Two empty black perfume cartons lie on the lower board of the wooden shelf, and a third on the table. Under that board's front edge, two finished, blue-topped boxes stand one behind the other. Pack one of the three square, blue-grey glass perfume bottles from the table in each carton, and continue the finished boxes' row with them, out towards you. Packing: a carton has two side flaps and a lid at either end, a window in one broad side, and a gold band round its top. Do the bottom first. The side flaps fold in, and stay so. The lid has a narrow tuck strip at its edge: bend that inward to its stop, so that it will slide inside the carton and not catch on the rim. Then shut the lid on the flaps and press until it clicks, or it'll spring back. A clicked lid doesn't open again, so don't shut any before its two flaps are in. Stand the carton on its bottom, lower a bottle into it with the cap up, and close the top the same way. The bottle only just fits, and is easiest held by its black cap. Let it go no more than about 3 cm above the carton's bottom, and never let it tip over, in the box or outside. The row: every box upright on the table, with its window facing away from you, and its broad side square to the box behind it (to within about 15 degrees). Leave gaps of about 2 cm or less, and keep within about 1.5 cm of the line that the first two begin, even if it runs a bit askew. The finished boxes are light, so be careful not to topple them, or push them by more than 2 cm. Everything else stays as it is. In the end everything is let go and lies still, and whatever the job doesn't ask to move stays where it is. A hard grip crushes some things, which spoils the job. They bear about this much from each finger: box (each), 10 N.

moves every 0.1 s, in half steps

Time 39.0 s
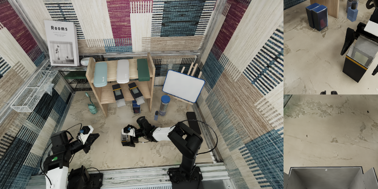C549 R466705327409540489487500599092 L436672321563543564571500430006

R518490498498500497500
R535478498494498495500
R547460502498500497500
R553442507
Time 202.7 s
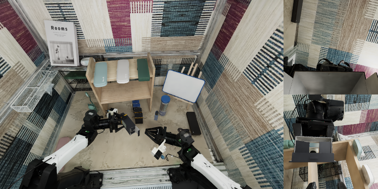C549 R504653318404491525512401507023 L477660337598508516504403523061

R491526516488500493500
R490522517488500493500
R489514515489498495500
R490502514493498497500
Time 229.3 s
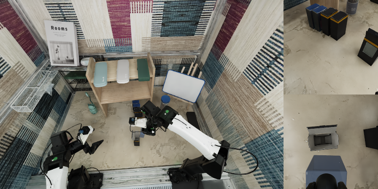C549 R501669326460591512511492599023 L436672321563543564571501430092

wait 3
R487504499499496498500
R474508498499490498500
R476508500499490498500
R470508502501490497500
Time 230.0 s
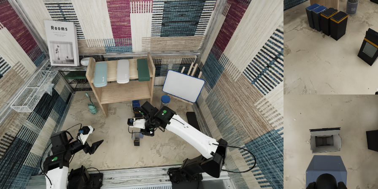C549 R499670326461591510508493599023 L436672321563543564571501430092

R469504504501490497500
R468500503502488499500
R476500504502490499500
R481502504502492499500
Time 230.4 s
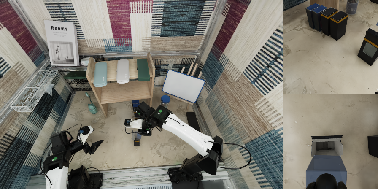C549 R495671326461592509505493600023 L436672321563543564571501430092

R481502504502492499500
R476502504501490497500
R473504504501490497500
R478504503501490497500
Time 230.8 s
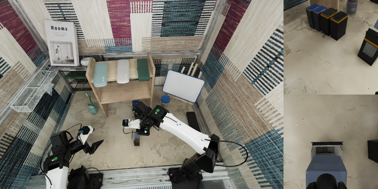C549 R492672326461592508502493600023 L436672321563543564571501430092

R487504502501492497500
R492500503
R494498502
R494500502
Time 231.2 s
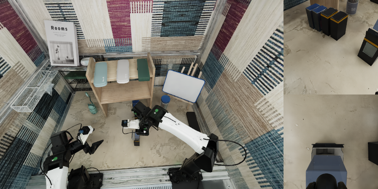C549 R492672326462592507500492600023 L436672321563543564571501430092

R494500502
R496500501
hold
hold
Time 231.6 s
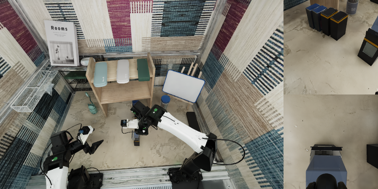C549 R491671326461592507499492600023 L436672321563543564571501430092

R503502498
hold
hold
hold
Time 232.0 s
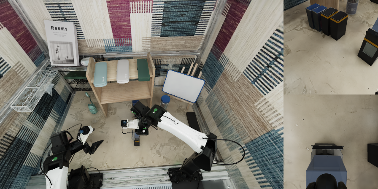C549 R491672326462592507498492600023 L436672321563543564571501430092

hold
R498506501
R495512503496500498500
R493518505495500496500
R493524505494500495500
R495524503494500495500
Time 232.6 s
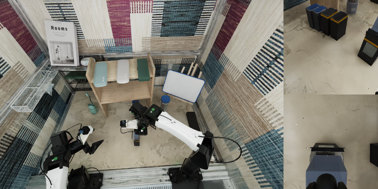C549 R490675327465594505498494600023 L436672321563543564571501430092

R497520502495500496500
R497520502495500496500
R495520503495500496500
R493524505495502496500
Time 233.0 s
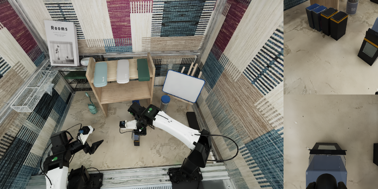C549 R489678327468595502498497600023 L436672321563543564571501430092

R492526506495502496500
R491526508
R490528510
R493532507501502504500
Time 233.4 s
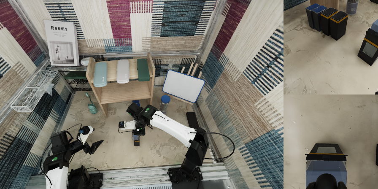C549 R488681328469595501498498600023 L436672321563543564571501430092

R498540504499502506500
R504548502
R502542503500502507500
R498538504501502509500
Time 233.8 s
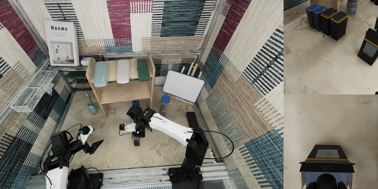C549 R489690327471596500498499600023 L436672321563543564571501430092

R498538504501502509500
R496532505502502511500
R496528505502502511500
R496522505502502511500
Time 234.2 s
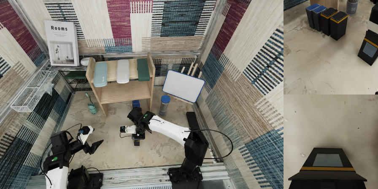C549 R489696327470595500498499600023 L436672321563543564571501430092

R499516503501502509500
R501512502500502507500
R504512499
R506514498
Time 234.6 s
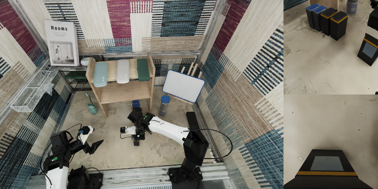C549 R488699327470595501498498600023 L436672321563543564571501430092

R508518497498502504500
R506514498
R504506499
R504504499
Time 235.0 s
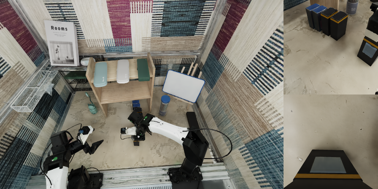C549 R489700327469595501498498600023 L436672321563543564571501430092

R506504498
R506504498
R506504498
R504500499
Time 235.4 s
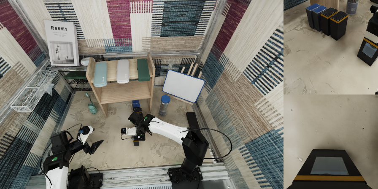C549 R489702327469595500498499600023 L436672321563543564571501430092

R503494501
R501492502
R500492500
hold
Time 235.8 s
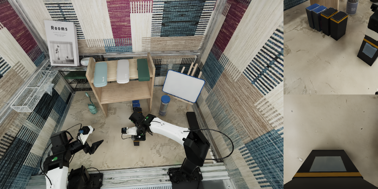C549 R489701327468595500499499600023 L436672321563543564571501430092

hold
hold
hold
R502502499499500498514
R500502500499500498512
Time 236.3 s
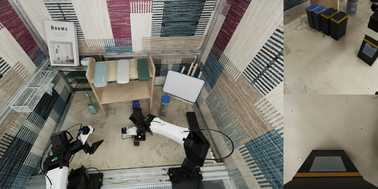C549 R489701327468595500499499600031 L436672321563543564571501430092

R500502500499500498507
R502502499
hold
hold
R505488497
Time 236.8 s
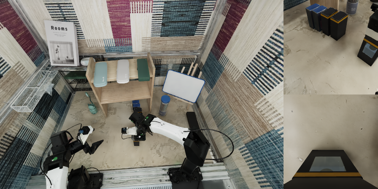C549 R489701327468595500499499600035 L436672321563543564571501430092

R508476494497500495500
R509460496
R506448498
R510446500500502500500
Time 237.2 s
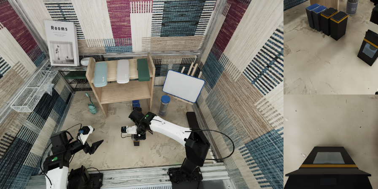C549 R490696327469595499499500600035 L436672321563543564571501430092

R514444503501504502500
R512456504
R508468502
R504484499
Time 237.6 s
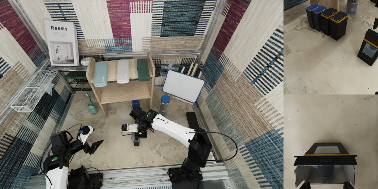C549 R491691327469595500500500600035 L436672321563543564571501430092

R503490501
R501490502
R499488503
R499490503
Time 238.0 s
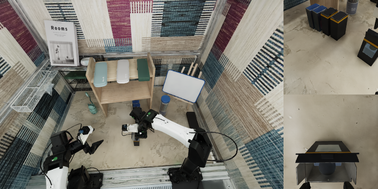C549 R491691327469595500500500600035 L436672321563543564571501430092

R499490503
R498494501
hold
hold
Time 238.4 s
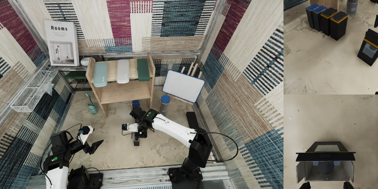C549 R491690327468595500500500600035 L436672321563543564571501430092

hold
hold
R500500500500500500540
R500500500500500500540
R500500500500500500539
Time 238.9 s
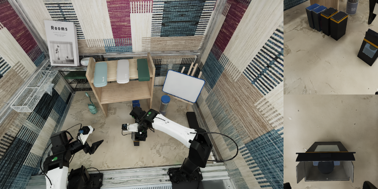C549 R491690327468595500500500600078 L436672321563543564571501430092

R500500500500500500519
R500500500500500500510
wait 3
R497508502
R493514507501496502500
R492514506
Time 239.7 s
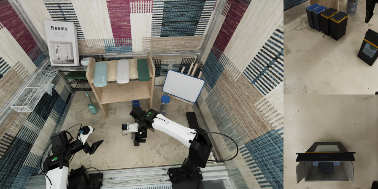C549 R491690327468595500500500600092 L436672321563543564571501430092

R492520506
R493526505
R497530502
R500538500
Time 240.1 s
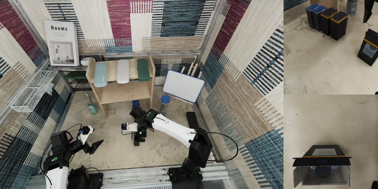C549 R490690328466594502500498600092 L436672321563543564571501430092

R503542498497498495500
R503540498497498495500
R502534499
R502532499
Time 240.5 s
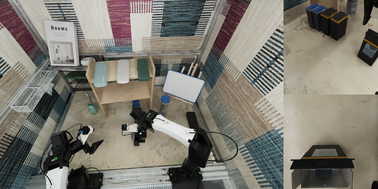C549 R490692328466594501500498600092 L436672321563543564571501430092

R502530499
R503530498497498495500
R503530498497498495500
R503530498497498495500
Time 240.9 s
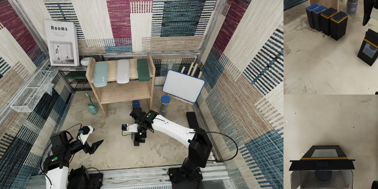C549 R490692328467594501500499600092 L436672321563543564571501430092

R503526498497498495500
R500520500
R500510500
hold
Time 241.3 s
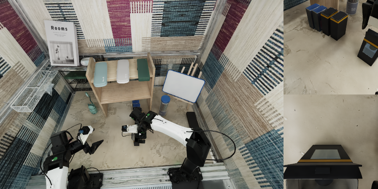C549 R490695328468595500499500600092 L436672321563543564571501430092

hold
hold
R502498499500500500495 L500500500500500500495
R502496499500500500495 L500500500500500500495
R502496499500500500492 L500500500500500500492
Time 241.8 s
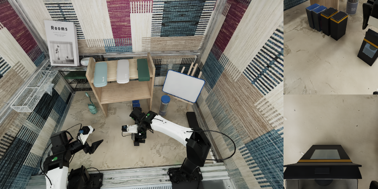C549 R490695328468595500499500600087 L436672321563543564571501430086

R502496499500500500492 L500500500500500500492
R502494499500500500492 L500500500500500500492
R502494499500500500492 L500500500500500500492
R502494499500500500492 L500500500500500500492
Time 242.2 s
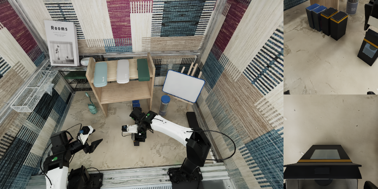C549 R490695328468595500499500600074 L436672321563543564571501430074

R502494499500500500492 L500500500500500500492
R500494500500500500492 L500500500500500500492
R500492500500500500492 L500500500500500500492
R498494501501500502492 L500500500500500500492
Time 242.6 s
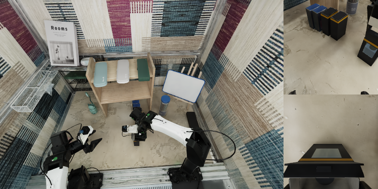C549 R491695327469595499499500600062 L436672321563543564571501430062

R497494502503500501492 L500500500500500500492
R495494503503500501492 L500500500500500500492
R496496505503500501492 L500500500500500500492
R495498503503500501492 L500500500500500500492
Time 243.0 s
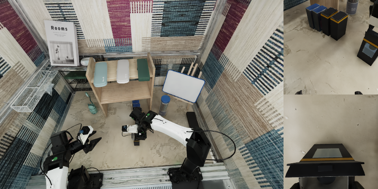C549 R491695328469595499499500600050 L436672321563543564571501430050

R497502502503500501492 L500500500500500500492
R498506501501500502492 L500500500500500500492
R499506503501500502492 L500500500500500500492
R498508504503500501492 L500500500500500500492
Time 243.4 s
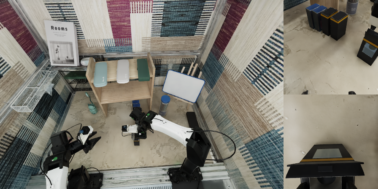C549 R491695328469595499499500600038 L436672321563543564571501430039

R498510501503500501492 L500500500500500500492
R497512502503500501495 L500500500500500500492
R497514502 L500500500500500500492
R499518503 L500500500500500500492
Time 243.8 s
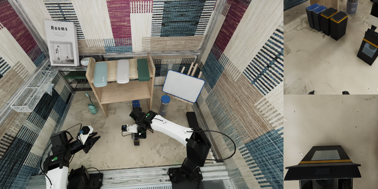C549 R490695328468595500499499600032 L436672321563543564571501430027

R499524503 L500500500500500500494
R504536499
R505544497
R510540490497500495500
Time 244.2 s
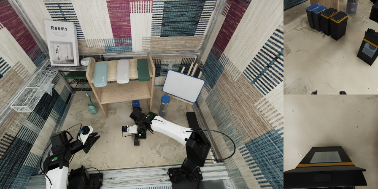C549 R490697328468595500499499600032 L436672321563543564571501430023

R512530489495500493500
R510500493497500495500
R508480494
R492452498498498508500
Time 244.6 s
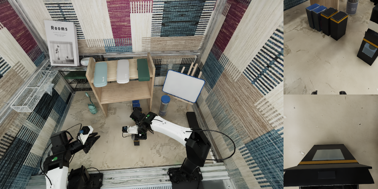C549 R491696327469595499499500600032 L436672321563543564571501430023

R471428503500496522500
R506440501500494546500
R548456496498494564500
R577470506507494580500 L541510518505518511500
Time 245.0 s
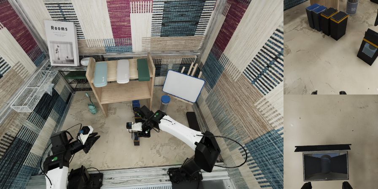C549 R496690329450587499501501600032 L436672321564543564570501429023

R564472522519490591500 L584520534512536521500
R510482525530484601500 L622534540513552525500
R470490520535480604500 L620548548511548524500
R454538493513482590500 L618554548511546524500
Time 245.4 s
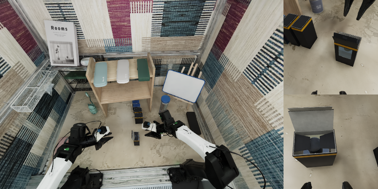C549 R504694331419559505503496600032 L457678322577550539540508409023

R456570474493486578500 L618554541513548523500
R467546484491490554500 L579528533517532515500
R476504497499494537500 L540496531522514507500
R480462509512496528500 L508474526523502499500
